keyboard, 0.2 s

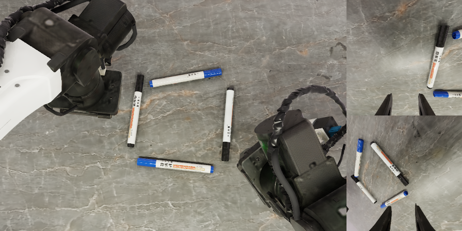R 126 649 71, -22 92 32, 59 39 -71, 32. L -131 667 169, -2 100 -3, 99 2 -10, 34. Camera 751, 0 98 22, 100 0 0

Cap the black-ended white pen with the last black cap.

L> r1
